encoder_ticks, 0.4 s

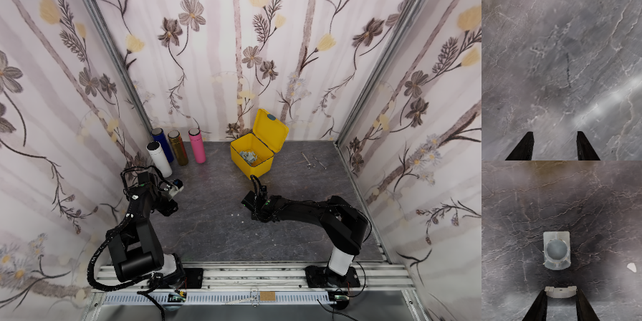R joints 53 104 62 -33 21 53, 264 -45 31, 43 -3 -90, -4 -100 1, 28. L joints 23 82 52 -49 18 54, 270 362 78, 28 -20 -94, -58 -82 0, 41. Camera -131 62 897, 63 -1 -77, -1 -100 1
2656,3230,2757,1671,2289,2650,28,2307,2979,2645,1486,2251,2667,41

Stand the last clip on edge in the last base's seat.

2632,3251,2759,1715,2278,2613,23,2307,2979,2645,1486,2251,2667,41
